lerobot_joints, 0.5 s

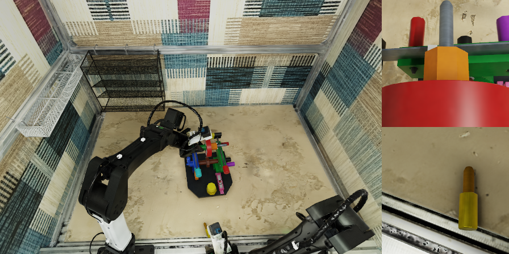R joints 111 95 50 -39 43 89, 12 -2 56, 60 30 -74, 35 -93 -10, 40. L joints -27 99 77 -32 34 51, 348 23 171, 18 -71 -68, -98 -10 -16, 22. Camera -147 70 872, 65 -2 -76, -4 -100 -1
{"right_j1.pos": 110.8, "right_j2.pos": 95.3, "right_j3.pos": 50.0, "right_j4.pos": -38.7, "right_j5.pos": 42.7, "right_j6.pos": 88.9, "right_grip.pos": 42, "left_j1.pos": -27.1, "left_j2.pos": 98.6, "left_j3.pos": 77.2, "left_j4.pos": -32.4, "left_j5.pos": 33.5, "left_j6.pos": 50.5, "left_grip.pos": 23}

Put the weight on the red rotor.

{"right_j1.pos": 111.5, "right_j2.pos": 96.8, "right_j3.pos": 49.7, "right_j4.pos": -42.2, "right_j5.pos": 45.7, "right_j6.pos": 89.7, "right_grip.pos": 42, "left_j1.pos": -27.3, "left_j2.pos": 98.8, "left_j3.pos": 77.6, "left_j4.pos": -34.2, "left_j5.pos": 34.3, "left_j6.pos": 51.0, "left_grip.pos": 10}
